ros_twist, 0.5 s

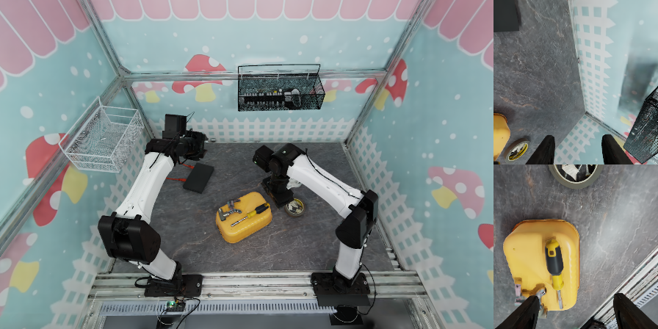R 250 -68 200, 0 0 -100, -88 -48 0, 64. L 438 200 302, 68 -35 -65, 64 -14 75, 42. Camera -124 44 880, 62 -1 -78, -1 -100 0

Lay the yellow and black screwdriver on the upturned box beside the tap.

right_twist: {linear: {x: 0.000, y: 0.000, z: 0.000}, angular: {x: 0.00, y: 0.00, z: 0.00}}
right_gripper: {position: 0.065}
left_twist: {linear: {x: 0.000, y: 0.000, z: 0.000}, angular: {x: 0.00, y: 0.00, z: 0.00}}
left_gripper: {position: 0.043}
